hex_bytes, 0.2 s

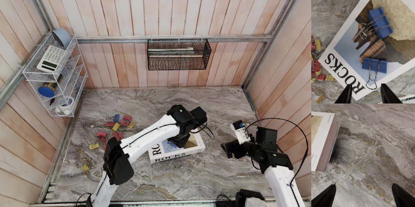R 346 736 375, -25 72 65, 93 1 36, 88. L 71 704 379, -11 95 29, 82 25 -52, 42. Camera 886, 0 77 64, 100 1 0

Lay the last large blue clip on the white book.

80080080080080080000C8076E28677FD7CB687847
